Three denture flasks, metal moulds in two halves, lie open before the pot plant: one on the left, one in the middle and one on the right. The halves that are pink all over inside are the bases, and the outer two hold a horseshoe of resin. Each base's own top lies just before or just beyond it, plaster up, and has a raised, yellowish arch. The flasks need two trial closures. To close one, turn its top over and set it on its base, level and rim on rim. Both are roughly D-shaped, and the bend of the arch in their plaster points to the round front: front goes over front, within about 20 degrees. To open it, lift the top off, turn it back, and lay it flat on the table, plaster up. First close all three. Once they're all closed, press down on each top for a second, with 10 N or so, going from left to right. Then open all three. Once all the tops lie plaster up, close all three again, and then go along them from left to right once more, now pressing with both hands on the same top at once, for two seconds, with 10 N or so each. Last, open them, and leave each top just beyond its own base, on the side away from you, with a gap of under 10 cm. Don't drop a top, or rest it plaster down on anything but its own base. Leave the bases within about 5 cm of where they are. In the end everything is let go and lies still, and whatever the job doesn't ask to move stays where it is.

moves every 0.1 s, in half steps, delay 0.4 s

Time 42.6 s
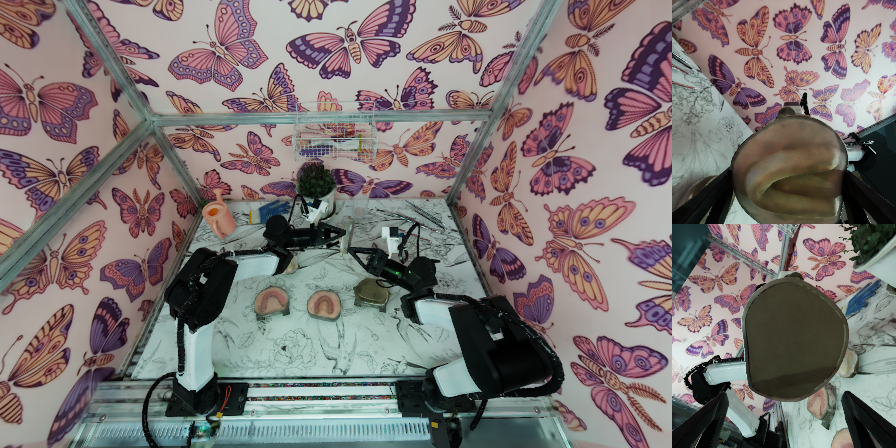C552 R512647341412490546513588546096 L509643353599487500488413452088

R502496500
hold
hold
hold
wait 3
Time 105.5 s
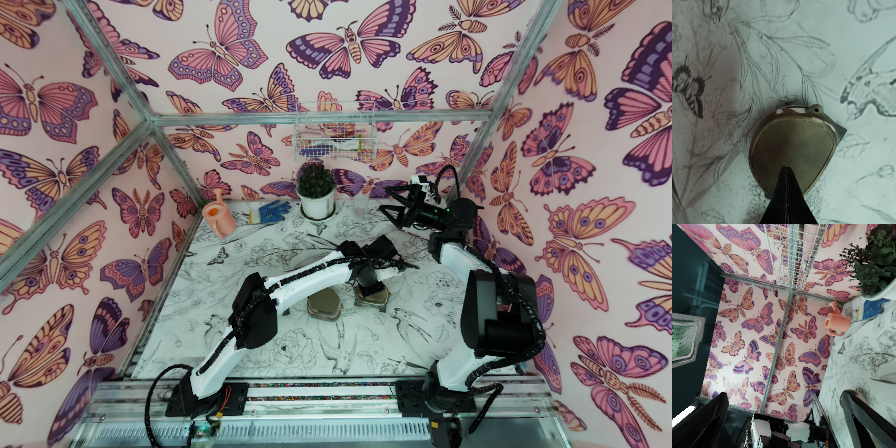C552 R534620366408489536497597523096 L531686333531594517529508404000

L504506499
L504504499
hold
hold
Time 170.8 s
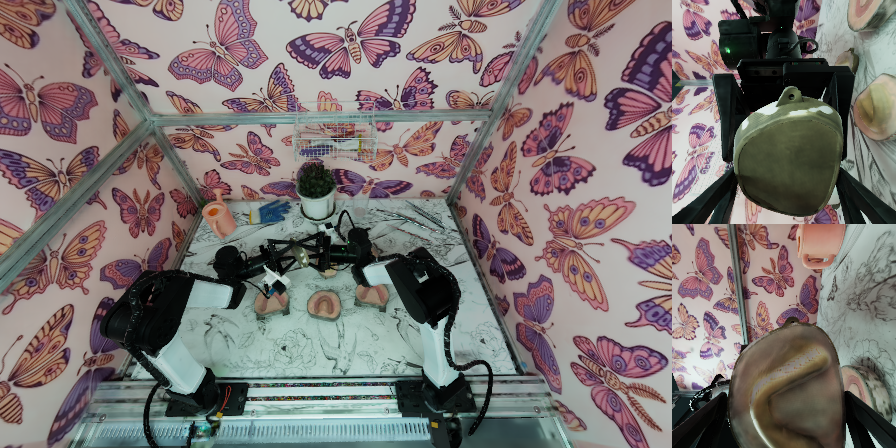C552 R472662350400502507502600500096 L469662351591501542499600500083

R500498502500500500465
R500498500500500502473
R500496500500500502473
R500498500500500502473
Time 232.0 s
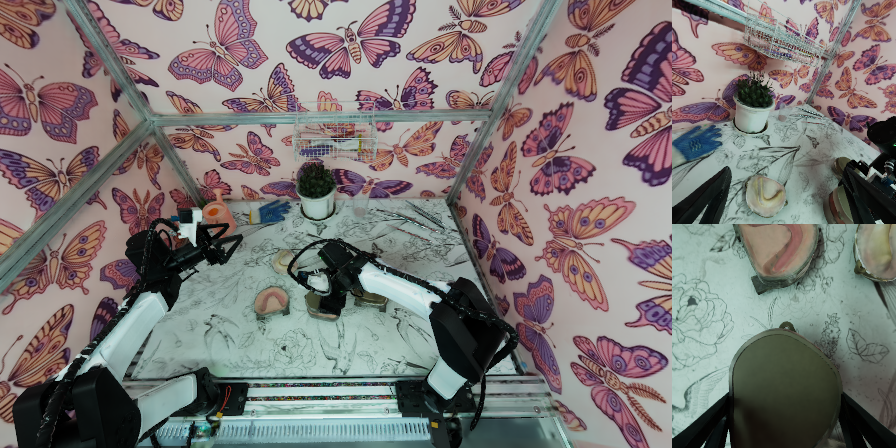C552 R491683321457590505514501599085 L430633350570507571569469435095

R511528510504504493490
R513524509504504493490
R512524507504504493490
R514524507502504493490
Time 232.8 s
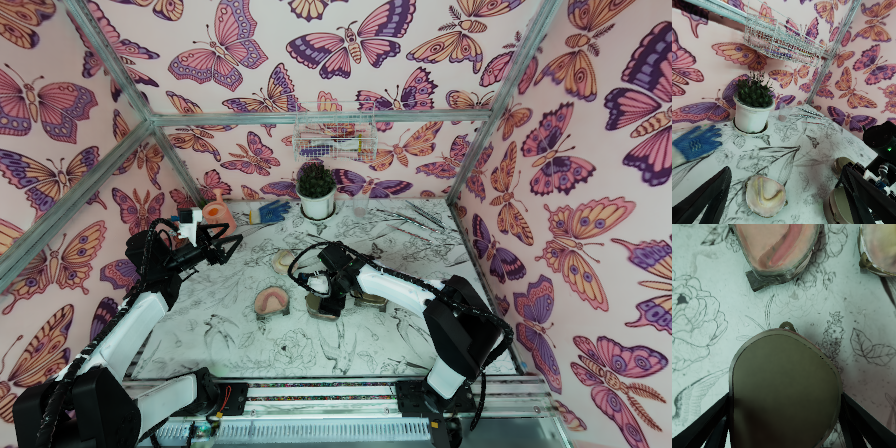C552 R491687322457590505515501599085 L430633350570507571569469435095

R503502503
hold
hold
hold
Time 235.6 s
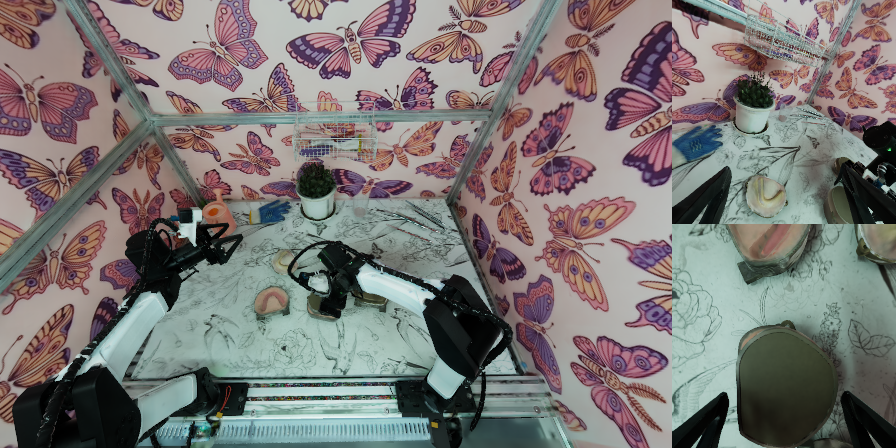C552 R491683324459591509521500598095 L430633350570507571569469435095

R444508557500542502500
R442508556503538503500
R436506564506538507500
R433506568508540508500
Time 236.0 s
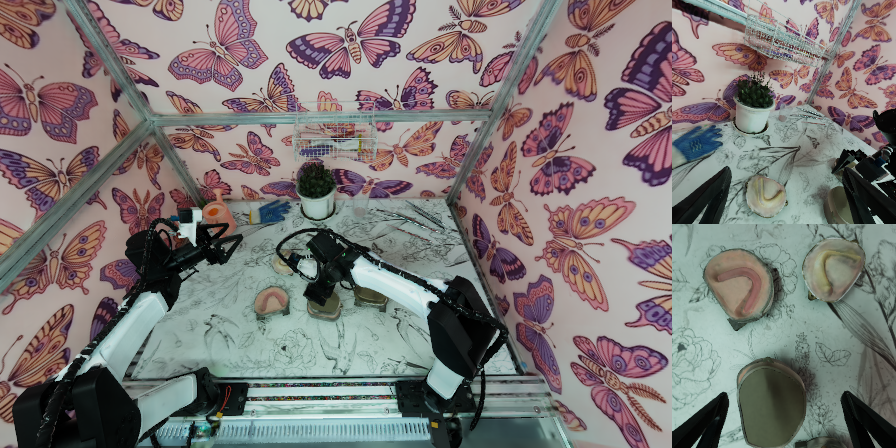C552 R483675329457588519536498593095 L430633350570507571569469435095

R436504566510538508500
R434514566511540510500
R436520564509542510500
R439518563509538510500
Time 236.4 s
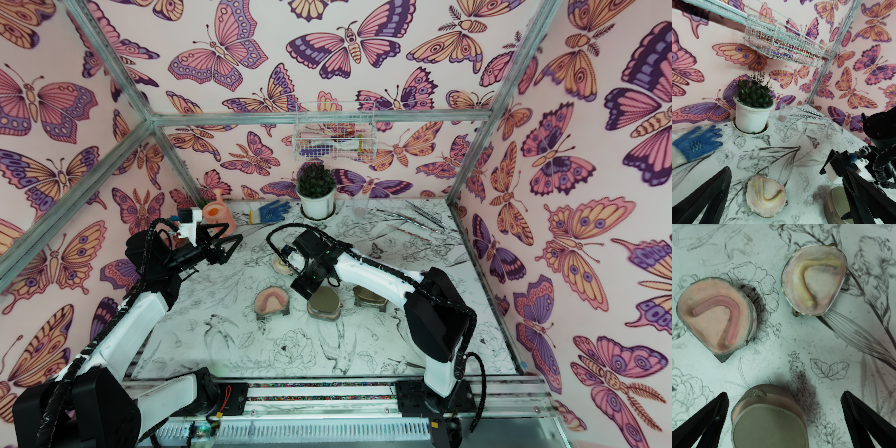C552 R476678336461589525552499585095 L430633350570507571569469435095

R446522557508536508500
R456522548510534508500
R463520542510530506500
R468518535510526506500
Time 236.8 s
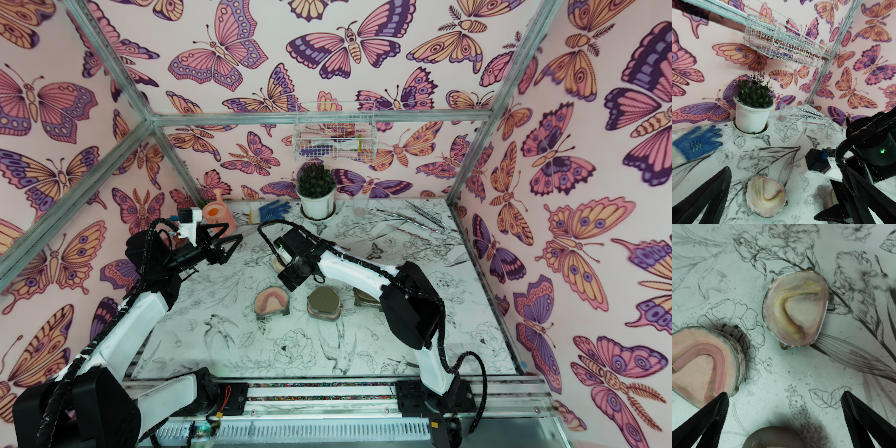C552 R466682344464587534567499575095 L430633350570507571569469435095

R471514532510522506500
R476504527507516504500
R479504524507514504500
R483506521507512504500
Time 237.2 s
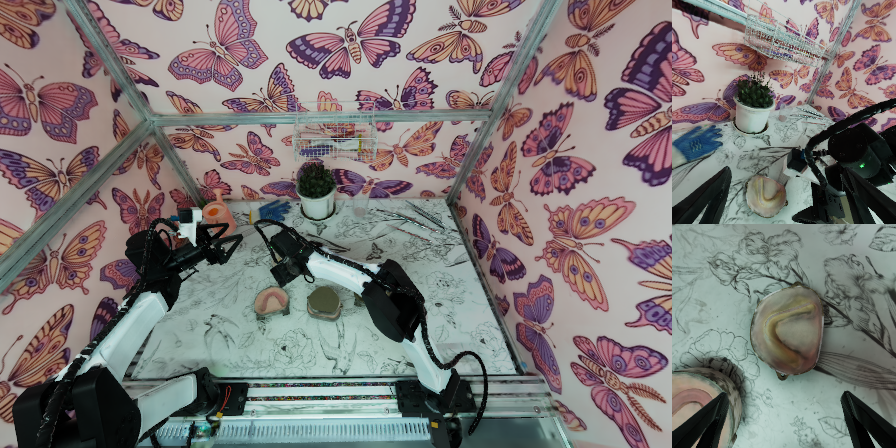C552 R461686349468586540577499564095 L430633350570507571569469435095

R485514516507512502500
R485520516507512502500
R485524514507512502500
R485518514507510502500
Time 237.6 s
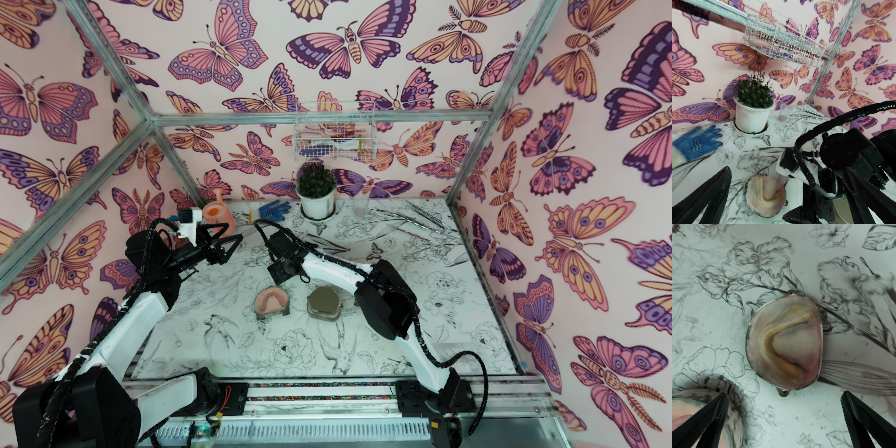C552 R459688352469585543581500558095 L430633350570507571569469435095

R489512513506508500500
R490510511506506500500
R490508511506504500500
R490506511506502500500
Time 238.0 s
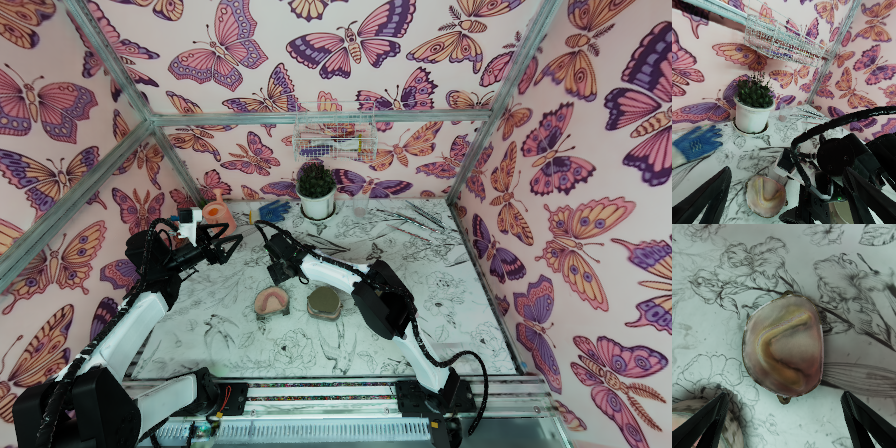C552 R458690352470584545584500554095 L430633350570507571569469435095

R492508508
R493508506
R495504505
R497498505
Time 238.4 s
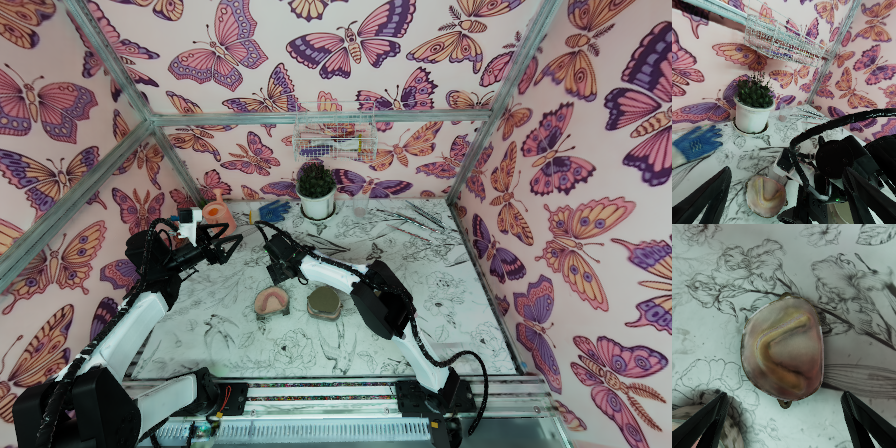C552 R458690353471583547585501552095 L430633350570507571569469435095

R497494505
R497494503
R499494502
hold
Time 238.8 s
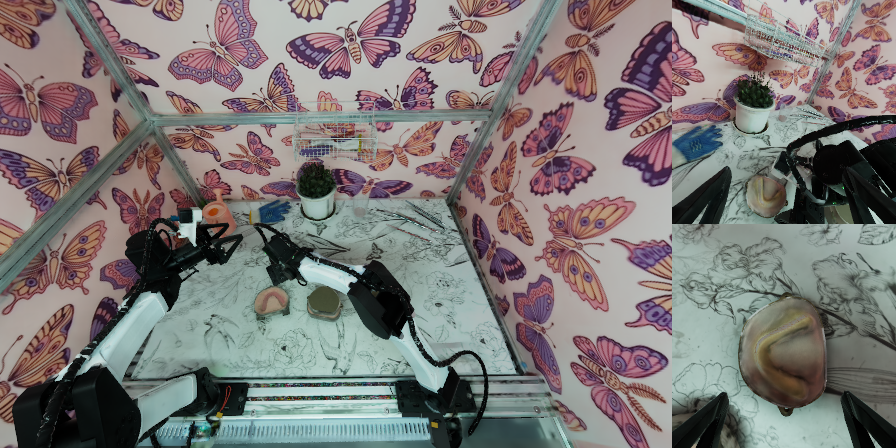C552 R457692353472583548585499552095 L430633350570507571569469435095

hold
hold
R503512503
R506524507
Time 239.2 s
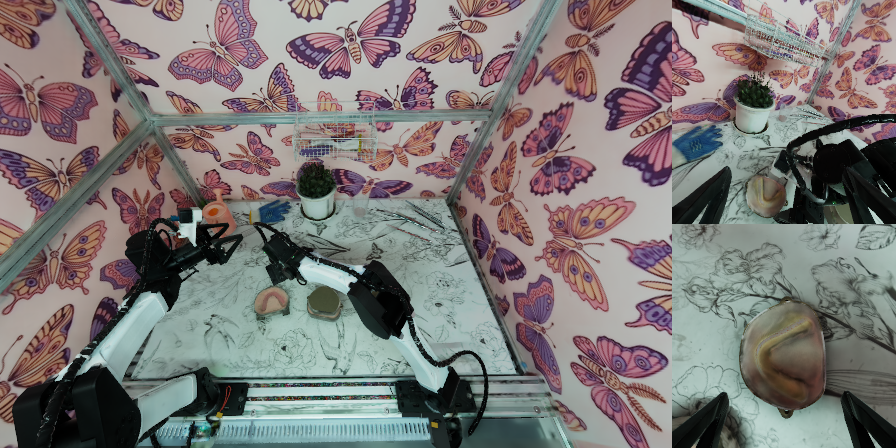C552 R457692354471582549586499552095 L430633350570507571569469435095

R504534509
R506544507
R505548503
R505548505
R501538512
R494526518
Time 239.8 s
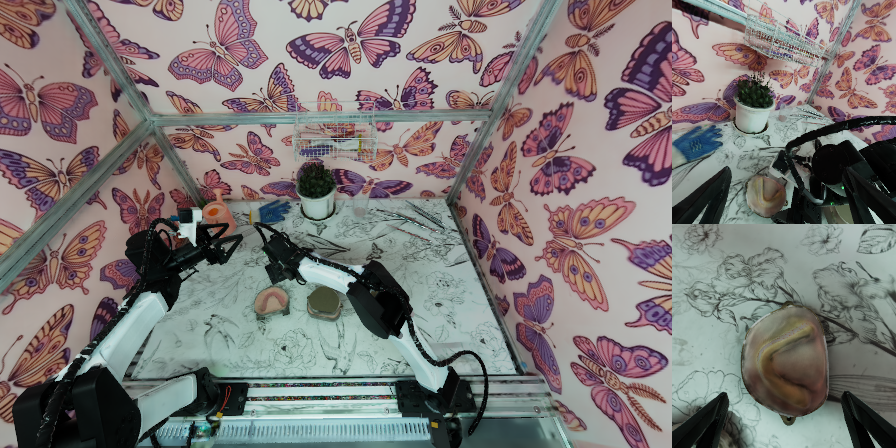C552 R455692355470581550586500552095 L430633350570507571569469435095

R492508525
R494496524
R499496519
R503502512495500495500
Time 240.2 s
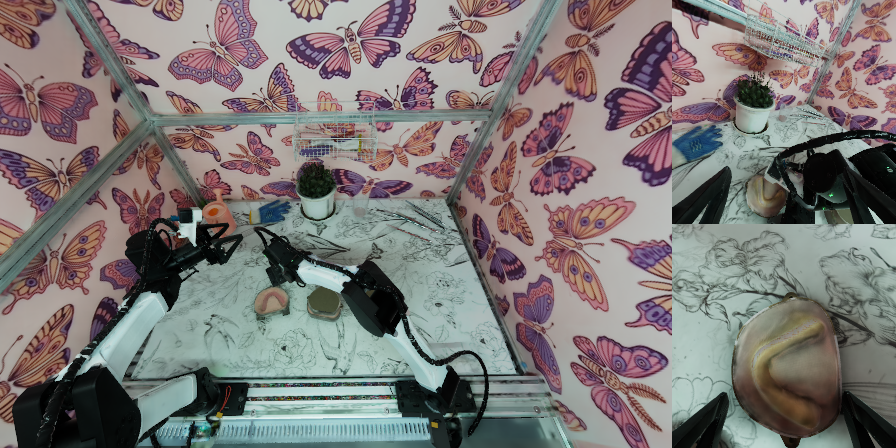C552 R455698356471582549585499552095 L430633350570507571569469435095

R506512509494500493500
R508516508494500493500
R509516510494500493500
R510514508495500495500
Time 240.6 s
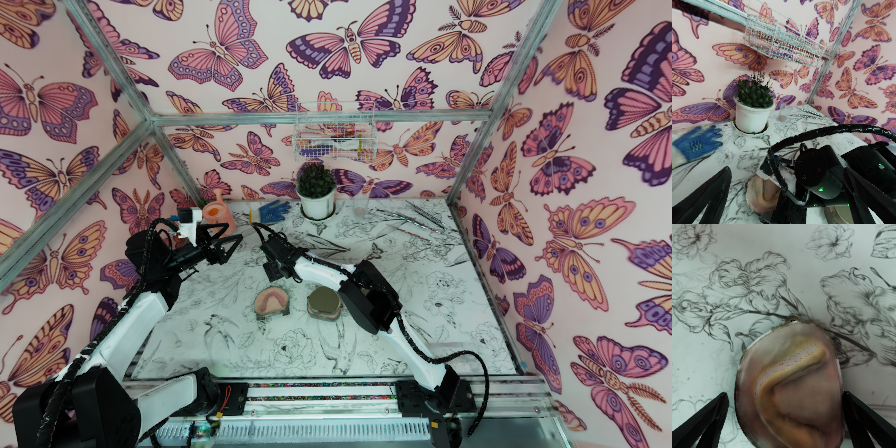C552 R451696360469580551586500552095 L430633350570507571569469435095

R514514505495500495500
R516514500495498495500
R514514499495498495500
R514514499495498495500
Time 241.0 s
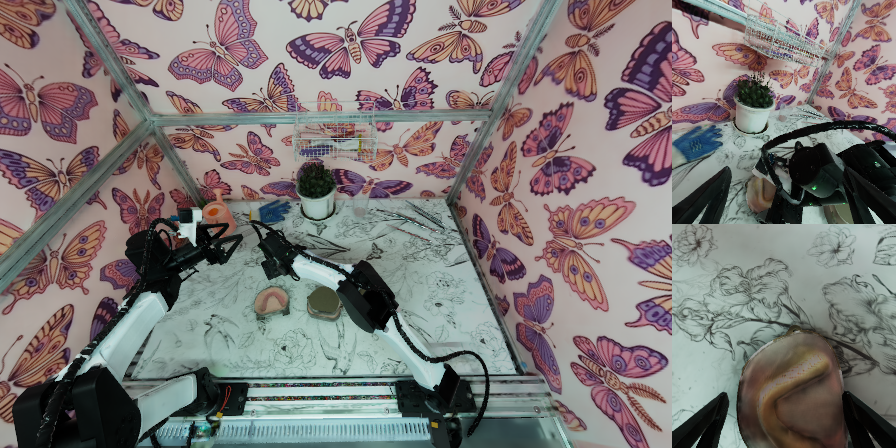C552 R450696361470581551586500551095 L430633350570507571569469435095

R514514499495500495500
R514512499495500495500
R510512498
R503508497
R499506496
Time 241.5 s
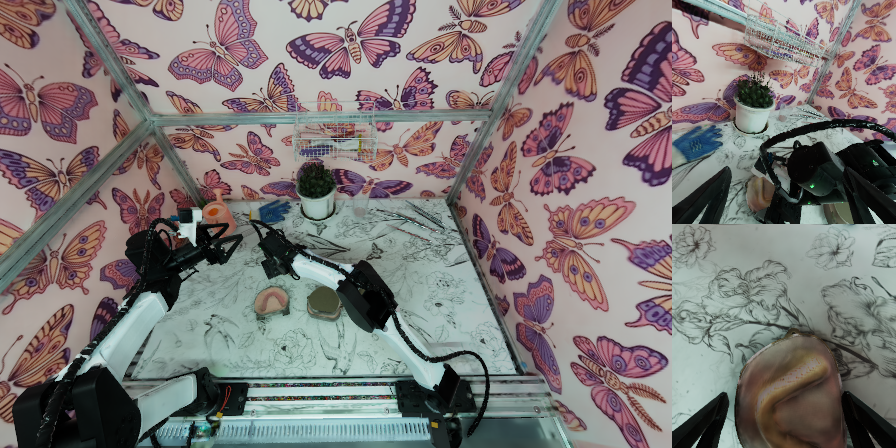C552 R450697362470581551586499551095 L430633350570507571569469435095

R499504496
hold
hold
hold
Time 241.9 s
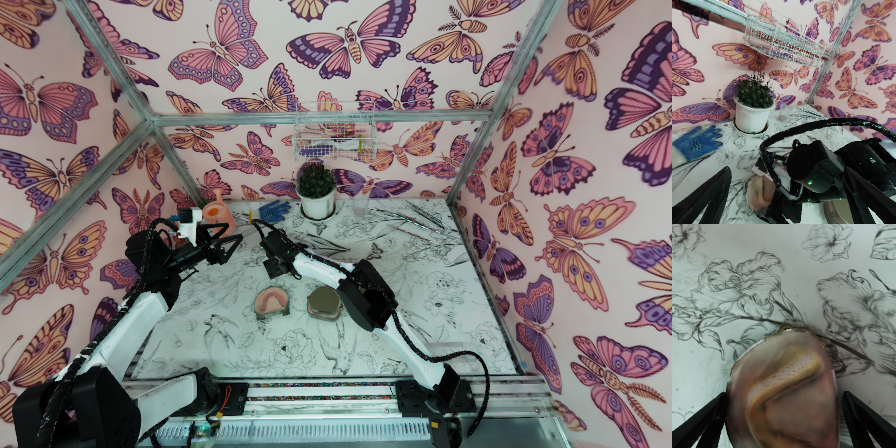C552 R452698362472582549586499551095 L430633350570507571569469435095

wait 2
R498498500500500502465
R498498500500500502465
R498498500500500500473
R500498500500500500473
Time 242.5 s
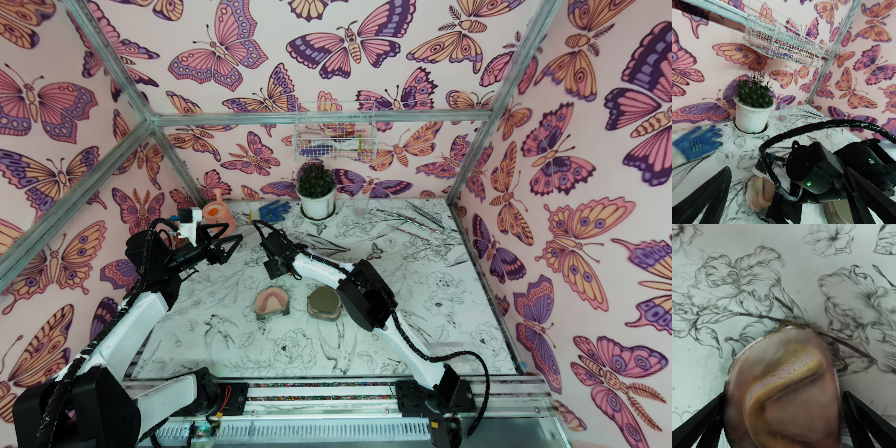C552 R452698362472583549586499551095 L430633350570507571569469435095

R500498502500500500472
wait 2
R495468505503500505490 L506502499502502501500
R490438509505502511490 L511504495507506504500
R487420514505502513490 L513506495508506508500
R486410512493508522490 L519512493513508509500
R484402517485514533490 L525520492513510511500
R482398519477520541490 L532532490516512513500
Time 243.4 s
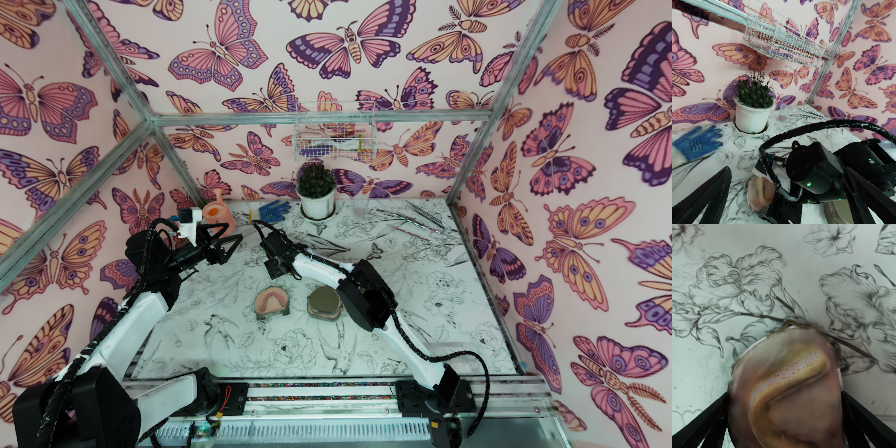C552 R452698361472583548586499552089 L430633350570506571569469435095

R487404516471522542490 L536542487514512515500
R492414508467522541490 L536548487516512515500
R494426500465522540490 L534546487518512516500
R494436493462522538490 L532548490518512516500
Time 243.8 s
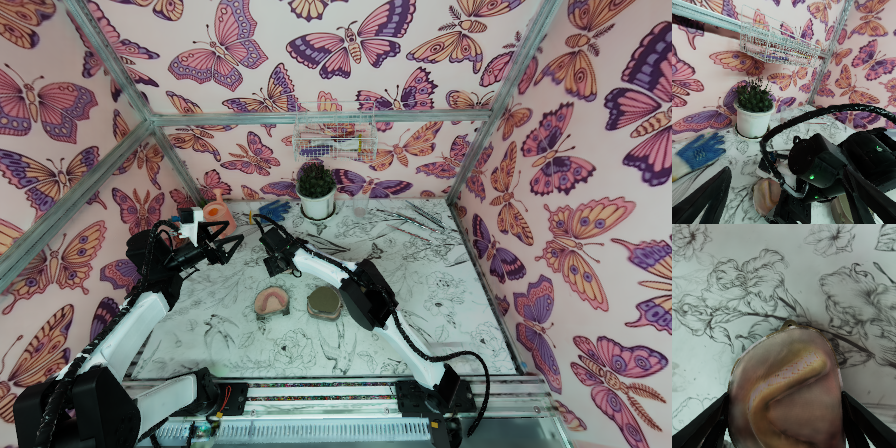C552 R452694361469585543587507549089 L431633350571505570569477431095

R494438491460522537490 L532546490518512516500
R496434491460520539490 L534548489520512516500
R496430493460520539490 L534548487520510516500
R501432489460520539490 L534550489520510516500
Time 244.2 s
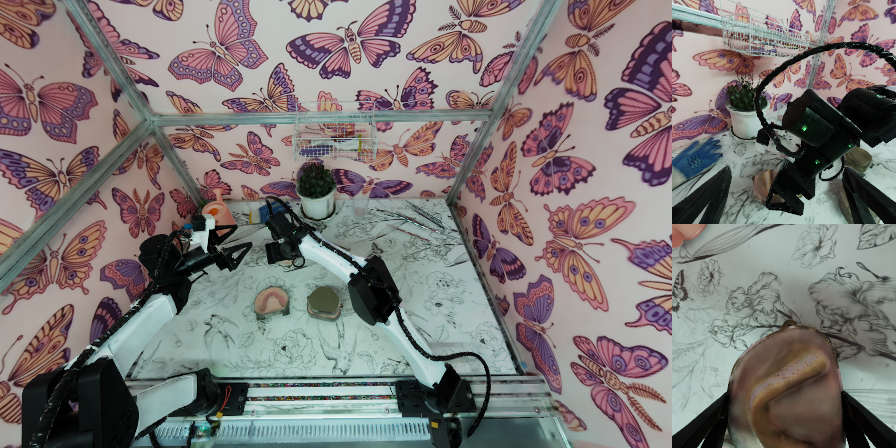C552 R453686362461586532589526536089 L436638349575505566566487426095

R501424487460520539490 L531548490521510517500
R500418485461520541490 L529548493521510517500
R501414481461520541490 L529552493521510517500
R507408478459520541490 L531554490520510516500
